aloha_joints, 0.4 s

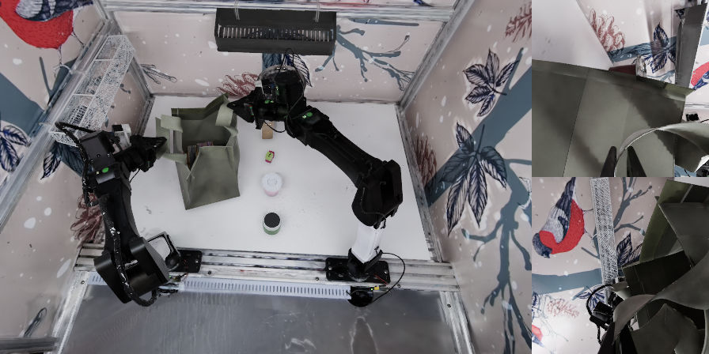R joints 38 105 98 -6 -36 84, 367 107 354, 24 95 -19, -10 -17 -98, 6. L joints 32 57 48 -27 58 -46, 297 323 264, 81 -48 -34, 18 -36 92, 10. Camera -190 -19 944, 49 3 -87, 5 -100 0
[0.557, 0.992, 0.839, -0.471, 1.005, -0.809, 0.11, 0.669, 1.837, 1.705, -0.109, -0.630, 1.467, 0.06]

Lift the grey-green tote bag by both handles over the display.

[0.571, 0.975, 0.745, -0.420, 0.996, -0.859, 0.00, 0.679, 1.880, 1.655, 0.014, -0.660, 1.441, 0.00]
